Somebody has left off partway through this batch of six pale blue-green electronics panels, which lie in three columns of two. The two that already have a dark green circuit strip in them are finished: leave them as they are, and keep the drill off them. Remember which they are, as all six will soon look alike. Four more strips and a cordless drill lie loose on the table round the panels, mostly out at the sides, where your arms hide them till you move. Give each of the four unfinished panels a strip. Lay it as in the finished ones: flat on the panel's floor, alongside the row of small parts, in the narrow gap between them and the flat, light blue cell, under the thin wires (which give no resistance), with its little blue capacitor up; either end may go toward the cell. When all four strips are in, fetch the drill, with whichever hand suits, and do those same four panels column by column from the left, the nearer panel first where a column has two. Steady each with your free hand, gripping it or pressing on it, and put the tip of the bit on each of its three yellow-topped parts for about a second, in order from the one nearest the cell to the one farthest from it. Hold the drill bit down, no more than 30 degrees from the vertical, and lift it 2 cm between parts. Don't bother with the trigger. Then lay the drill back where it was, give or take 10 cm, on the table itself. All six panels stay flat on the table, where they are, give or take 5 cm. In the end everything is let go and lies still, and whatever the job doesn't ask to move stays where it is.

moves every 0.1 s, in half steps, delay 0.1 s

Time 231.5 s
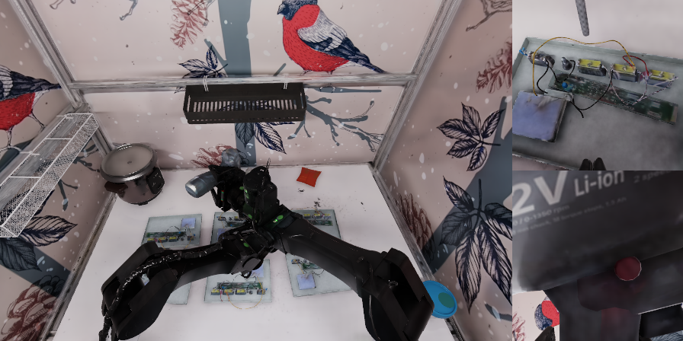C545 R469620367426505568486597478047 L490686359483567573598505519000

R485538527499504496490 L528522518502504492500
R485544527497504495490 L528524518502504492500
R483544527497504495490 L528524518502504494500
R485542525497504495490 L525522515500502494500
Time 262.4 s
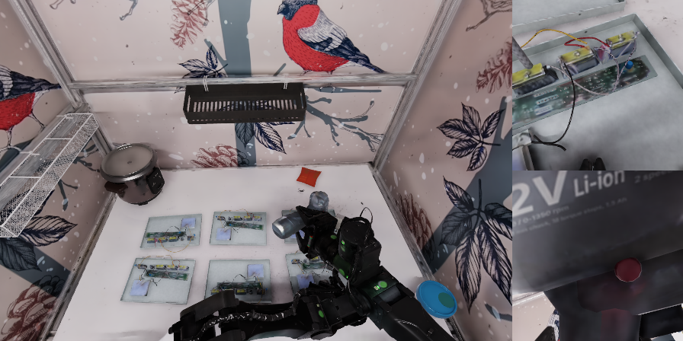C545 R527635343447521582488594468047 L554697324527564572594499466000

R500520500 L491520496496502507500
R499520502494502498490 L491520496496502507500
R499520502494502498490 L491520494496502507500
R499518502492500498490 L491520494496502507500
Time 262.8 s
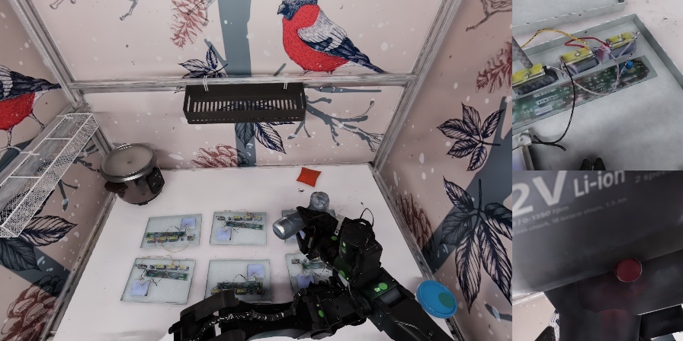C545 R527635343447520582488594469047 L554697325527564572594499466000

R501518502492502498490 L491520494496502507500
R499518502494500498490 L491520494496502507500
R499516502 L491520494496502507500
R499514502 L491520494496502507500
R499512502 L491520494496502507500
R498466506507500504490 L491520494496502507500
R496418507518500509490 L491520494496502507500
R496374509529500514490 L491520494496502507500
R495328511541500519490 L491520494496502507500
R498328508542500519490 L491520494496502507500
R499334502542500519490 L491520494496502507500
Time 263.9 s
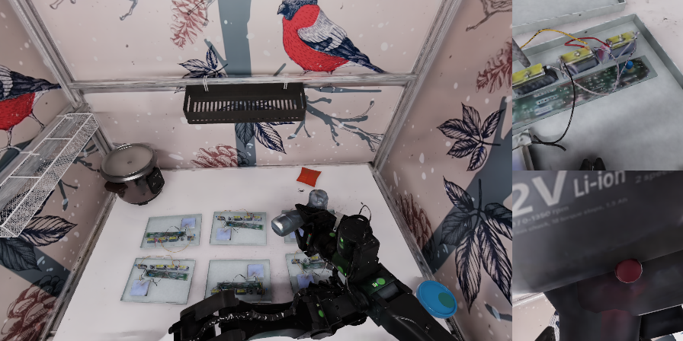C545 R526631345447519583487594470047 L554697325527564572594499466000

R503358497539500518490 L491520494496502507500
R503378495533500515490 L491520494496502507500
R504382493533500515490 L491520494496502507500
R502382492533500515490 L491520494496502507500
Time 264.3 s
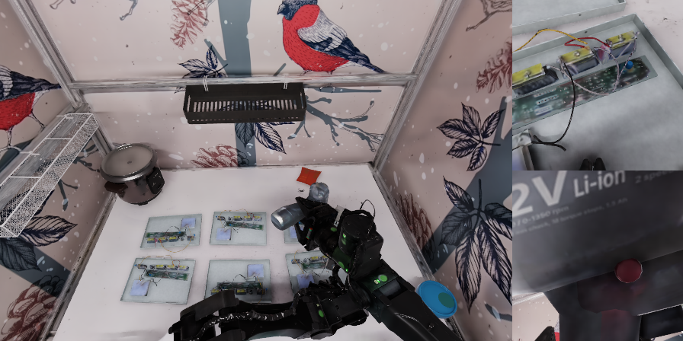C545 R526628346447516583485595472047 L554697325527564572594499466000

R504386493531500514490 L491520494496502507500
R504396493529500514490 L491520494496502507500
R532406488530508512490 L491520494496502507500
R557422486530516512490 L491520494496502507500
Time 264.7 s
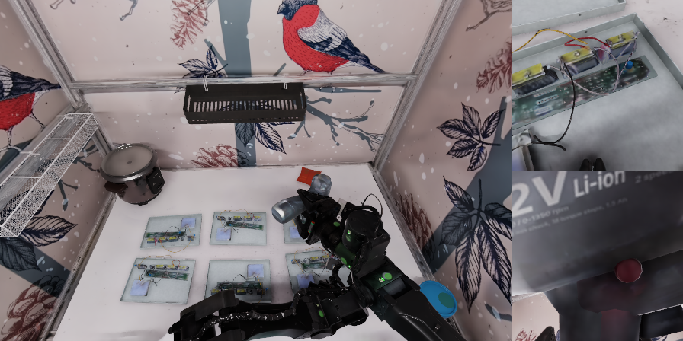C545 R526618345447507584482596480047 L554697325527564572594499466000

R569454489523518508490 L491520494496502507500
R566486494514520504490 L491520494496502507500
R537528501502512499490 L491520494496502507500
R511564505493504496490 L491520494496502507500
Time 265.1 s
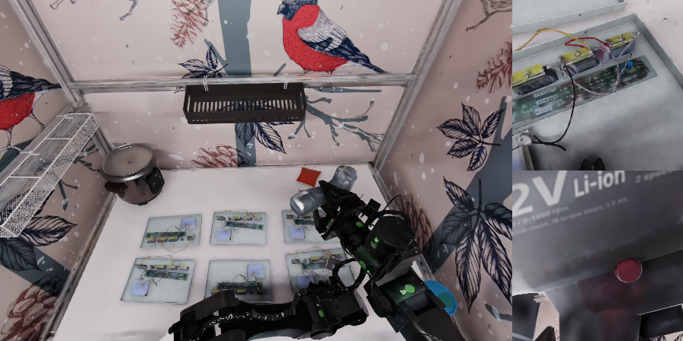C545 R538608343457496590476597493047 L554697325527564572594499466000

R496582509485498494490 L491520494496502507500
R492570508487496495490 L491520494496502507500
R490556506491496496490 L491520494496502507500
R490550506493496496490 L491520494496502507500
